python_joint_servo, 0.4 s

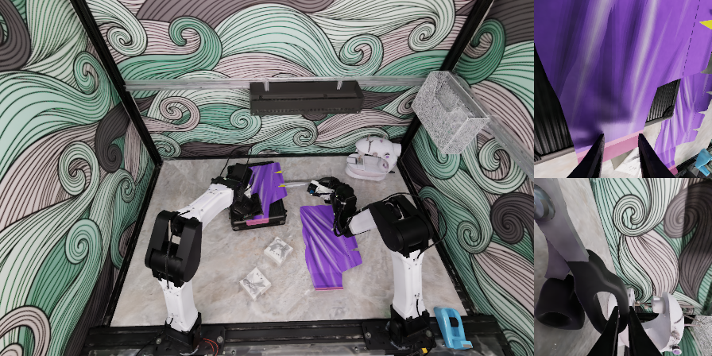R joints 17 125 55 59 19 -74, 531 -200 81, 98 -4 -18, 17 -22 96, 10. L joints -21 109 81 -45 18 -33, 375 107 87, 16 -38 -91, 13 -90 41, 36. Camera -116 75 884, 64 -1 -77, -2 -100 -1
right.servo_j([0.295, 2.188, 0.952, 1.029, 0.329, -1.292])
right.gripper.move(0.010)
left.servo_j([-0.359, 1.899, 1.414, -0.781, 0.308, -0.576])
left.gripper.move(0.036)

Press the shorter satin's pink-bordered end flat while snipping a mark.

right.servo_j([0.296, 2.224, 0.934, 0.955, 0.329, -1.277])
right.gripper.move(0.000)
left.servo_j([-0.367, 1.935, 1.406, -0.761, 0.318, -0.564])
